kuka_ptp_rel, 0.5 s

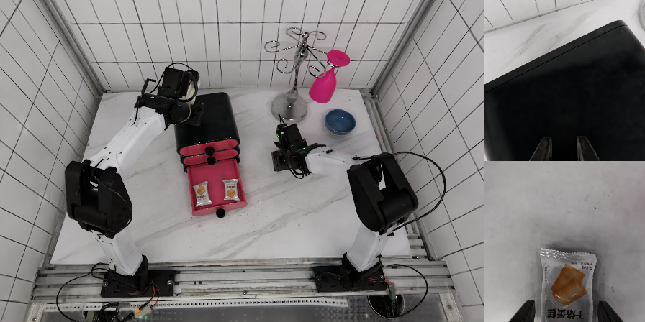R joints 25 105 59 -14 7 12, 391 -143 35, 50 10 -86, 20 -98 0, 51. L joints -18 104 93 -39 -1 -1, 469 150 200, 60 -19 -78, -31 -95 0, 22. Camera -109 22 884, 50 -2 -86, -3 -100 1

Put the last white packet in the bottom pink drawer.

R: PTP_REL {A1 -0.15, A2 1.80, A3 -0.77, A4 2.47, A5 -0.23, A6 -0.50}
R: GRIP(51.8)
L: GRIP(21.7)
